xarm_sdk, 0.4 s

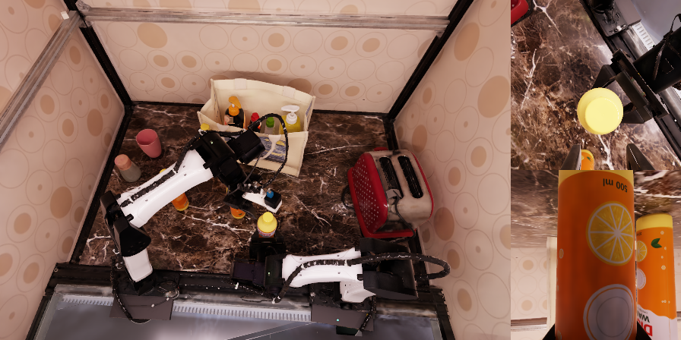R 158 -61 123, 88 6 -47, -6 100 1, 48. L 177 -32 249, -27 -47 -84, -86 50 0, 37. Camera -119 -42 977, 50 3 -87, 6 -100 0
right.set_servo_cartesian([158.0, -60.5, 123.3, 178.9, 62.2, -177.3])
right.set_gripper_position(430)
left.set_servo_cartesian([176.6, -31.7, 249.0, -180.0, -33.0, -120.3])
left.set_gripper_position(333)

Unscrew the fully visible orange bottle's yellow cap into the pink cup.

right.set_gripper_position(29)
left.set_servo_cartesian([169.2, -50.2, 239.5, -179.4, -32.8, -120.2])
left.set_gripper_position(505)
